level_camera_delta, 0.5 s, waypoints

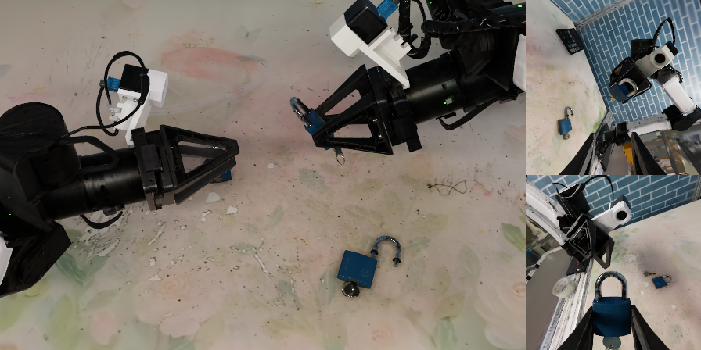R 60 490 389, -93 35 -12, 1 34 94, 37. L -48 500 359, 96 4 28, 14 -93 -34, 39. Camera 716, -1 83 56, 100 1 0

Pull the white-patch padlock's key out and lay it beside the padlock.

R470400525473519544463 L495420515551488480501
